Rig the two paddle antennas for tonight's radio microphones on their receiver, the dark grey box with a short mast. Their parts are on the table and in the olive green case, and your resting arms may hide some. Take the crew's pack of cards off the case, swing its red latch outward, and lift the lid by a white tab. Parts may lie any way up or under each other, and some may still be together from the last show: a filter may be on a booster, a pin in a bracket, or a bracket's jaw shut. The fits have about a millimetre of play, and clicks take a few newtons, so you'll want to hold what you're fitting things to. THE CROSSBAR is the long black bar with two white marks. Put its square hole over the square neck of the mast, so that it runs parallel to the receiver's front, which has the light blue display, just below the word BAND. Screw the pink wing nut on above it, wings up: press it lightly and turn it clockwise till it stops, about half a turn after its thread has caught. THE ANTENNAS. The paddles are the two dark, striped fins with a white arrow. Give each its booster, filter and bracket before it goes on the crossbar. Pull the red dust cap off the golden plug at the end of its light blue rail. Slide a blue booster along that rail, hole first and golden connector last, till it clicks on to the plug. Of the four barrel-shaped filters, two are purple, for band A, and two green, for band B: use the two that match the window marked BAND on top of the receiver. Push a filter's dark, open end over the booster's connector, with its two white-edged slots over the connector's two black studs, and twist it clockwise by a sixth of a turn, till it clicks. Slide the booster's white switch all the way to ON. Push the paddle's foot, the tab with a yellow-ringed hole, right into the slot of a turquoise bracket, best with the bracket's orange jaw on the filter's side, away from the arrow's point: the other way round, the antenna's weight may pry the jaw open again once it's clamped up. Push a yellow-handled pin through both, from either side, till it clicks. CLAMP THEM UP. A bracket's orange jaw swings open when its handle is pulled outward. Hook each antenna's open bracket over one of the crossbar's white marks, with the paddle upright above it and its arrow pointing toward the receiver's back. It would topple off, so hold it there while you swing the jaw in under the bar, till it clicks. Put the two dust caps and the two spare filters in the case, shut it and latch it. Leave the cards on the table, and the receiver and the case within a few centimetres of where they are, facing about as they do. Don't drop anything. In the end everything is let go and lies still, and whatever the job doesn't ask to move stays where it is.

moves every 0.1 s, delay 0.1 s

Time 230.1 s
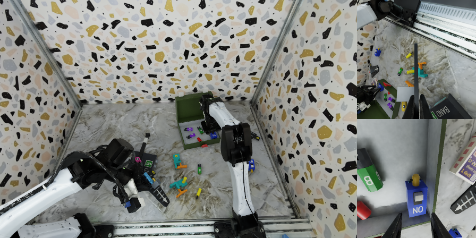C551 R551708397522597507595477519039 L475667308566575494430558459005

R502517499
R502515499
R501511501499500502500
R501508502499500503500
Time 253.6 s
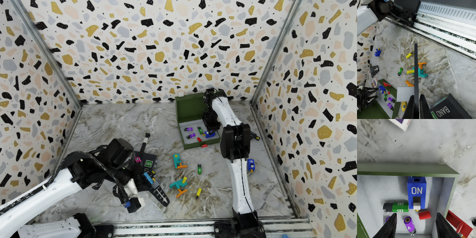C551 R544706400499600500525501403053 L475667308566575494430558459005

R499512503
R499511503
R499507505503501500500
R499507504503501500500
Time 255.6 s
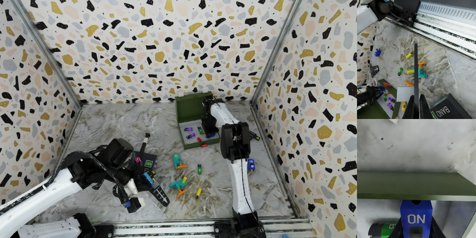C551 R544716399499600502524502403028 L475667308566575494430558459005

R500499500500500500491
R500499500500500500491
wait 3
R500488500 L508505509504500500496
R500476500 L517510518509499500496
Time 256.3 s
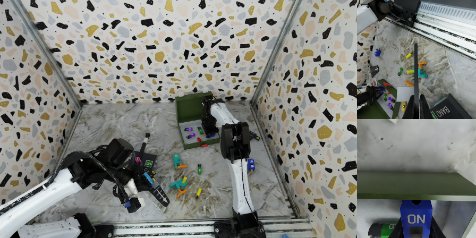C551 R544716399500600501524501403028 L476667308566575494430558459005

R498467500 L527515527513498500496
R497464499501501501490 L532519532517497500496
R495466495501501501490 L534519536519496500496
R496478493 L524512529515496499496
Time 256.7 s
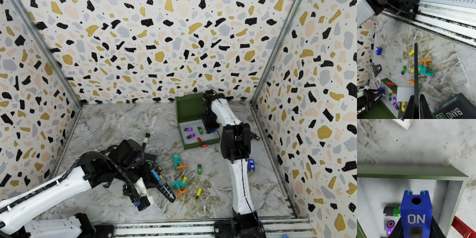C551 R544706401499600504523504403028 L483672313564577500428560465005

R497489494 L526509531516495497496
R498497497 L529509531517494496496
R499502499 L536513533519494497496
R499502500 L539515534521493496496
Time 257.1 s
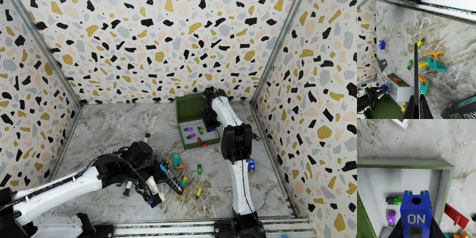C551 R543702399499600504523504403028 L490677320565576511429565472005

R499502501 L540512535522491494496
R499502501 L537507533522491492496
R499502501 L539504532523489490496
R499502501 L541502532524488489496
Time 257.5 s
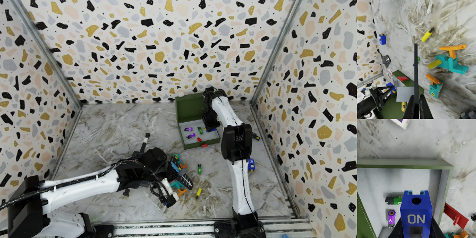C551 R543701399499600504523504403028 L501684326564572525430569481005

R499502501 L535499528521489489496
R499503500 L536497528521487487496
R499503500 L538494529523484484496
R499504499 L542494530524482482496
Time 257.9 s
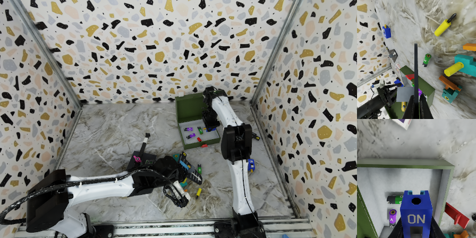C551 R543701399499600505523505403028 L512690331566563541434575490005

R499504499 L542494530523480480496
R495490497501501501490 L535488536520479479496
R490476495503502502490 L532480540518479478496
R486462493505503503490 L532470542516479477496
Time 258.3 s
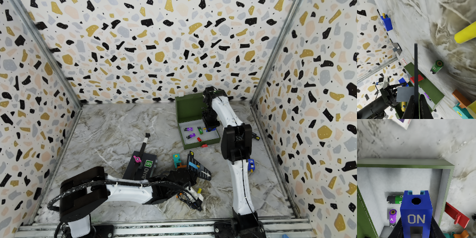C551 R543701399499600504522504403028 L523699336564551558439579497005

R488462494506502503490 L525464533513483479496
R488453493508503503490 L521469536510484481496
R489450490508504504490 L519476540508485484496
R488448488508504504490 L522483547507485485496
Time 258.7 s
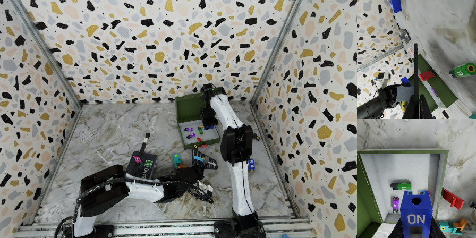C551 R539693397497600508520509402028 L531697345561538570448586499005

R490459490506503504490 L513486538506487488496
R483465486505502505490 L508488541505487488496
R477472481503501507490 L508489543505486488496
R469473476502501509490 L513490549506485487496
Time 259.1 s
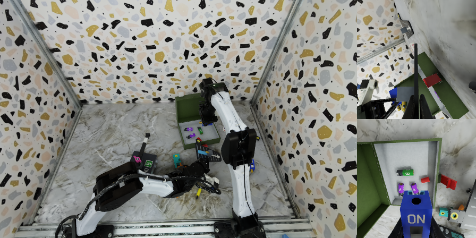C551 R535682394494599514517515403028 L537699355557533575452588498005

R476479480501501507490 L507489539505487488496
R474486479500500508490 L500487526504490490496
R473494477499500509490 L497483514503493491496
R468497472498499510490 L499480510504494491496
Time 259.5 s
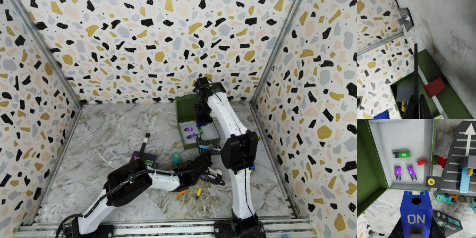C551 R526676388487598513516515403028 L540702363553530580454589496005

R473494481500499509490 L499480510504494491496
R472493482501499510490 L499480510504494491496
R472497479500499510490 L500483509503495492496
R469501471498499511490 L499488506502497494496
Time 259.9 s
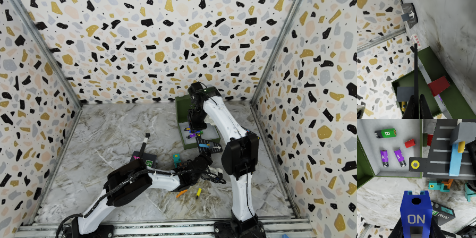C551 R518677379480598509517513402028 L540699365552527582458591497005

R475498479499499509490 L499495504501498497496
R480499480499499510490 L498501502
R487501482499499510490 L499503501
R490505479498499509490 L500504499
